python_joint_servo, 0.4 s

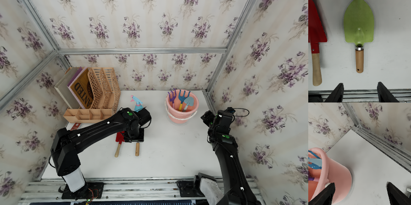R joints -17 60 42 -14 3 31, 324 -411 194, 79 -29 -54, -55 -73 -41, 79. L joints -50 107 91 -74 0 -50, 225 35 116, 0 0 -100, 1 -100 0, 50. Camera -61 -65 795, 65 -1 -76, -1 -100 0
right.servo_j([-0.298, 1.055, 0.726, -0.250, 0.052, 0.539])
right.gripper.move(0.079)
left.servo_j([-0.867, 1.875, 1.596, -1.288, 0.007, -0.878])
left.gripper.move(0.050)

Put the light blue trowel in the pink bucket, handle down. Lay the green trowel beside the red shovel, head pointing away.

right.servo_j([-0.300, 1.048, 0.724, -0.212, 0.006, 0.517])
right.gripper.move(0.080)
